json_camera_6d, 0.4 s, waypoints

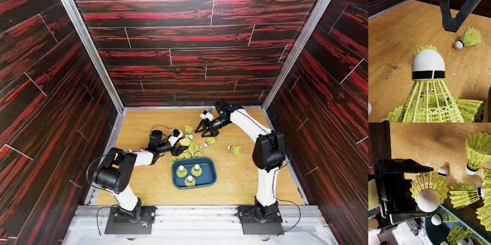R 90 62 838, -78 50 39, 60 40 69, 63. L -1 120 876, 87 -11 47, 43 65 -63, 63. Camera 884, -2 -63 -77
{"right": {"position": [0.090, 0.062, 0.838], "rotation": [-0.190, -0.773, 0.605, 0.601, 0.395, 0.694], "gripper": 0.063}, "left": {"position": [-0.001, 0.120, 0.876], "rotation": [0.237, -0.753, -0.614, 0.427, 0.649, -0.630], "gripper": 0.063}}

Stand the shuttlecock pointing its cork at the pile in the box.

{"right": {"position": [0.091, 0.059, 0.837], "rotation": [-0.188, -0.776, 0.602, 0.605, 0.392, 0.693], "gripper": 0.064}, "left": {"position": [-0.001, 0.123, 0.878], "rotation": [0.243, -0.756, -0.608, 0.429, 0.646, -0.632], "gripper": 0.058}}
